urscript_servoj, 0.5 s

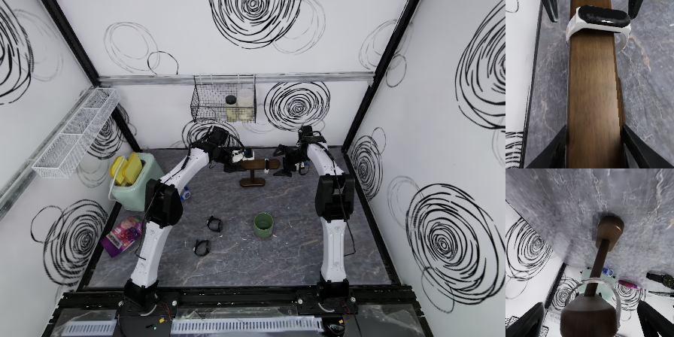R joints 2 132 119 -58 -45 93, 508 -160 146, 21 71 -67, -95 -1 -31, 91. L joints -25 140 133 -48 30 63, 511 -19 145, 25 -66 -71, -95 0 -33, 46. Camera -137 -53 882, 65 -1 -76, -2 -100 0
servoj([0.0368, 2.2962, 2.0852, -1.0154, -0.7838, 1.6152]) # right
rq_move(2) # right
servoj([-0.4394, 2.4393, 2.3235, -0.8398, 0.5200, 1.0968]) # left
rq_move(126) # left

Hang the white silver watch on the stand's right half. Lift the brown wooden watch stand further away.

servoj([0.0368, 2.2962, 2.0888, -1.0165, -0.7848, 1.6139]) # right
rq_move(1) # right
servoj([-0.4408, 2.4330, 2.3090, -0.8305, 0.5132, 1.0881]) # left
rq_move(20) # left
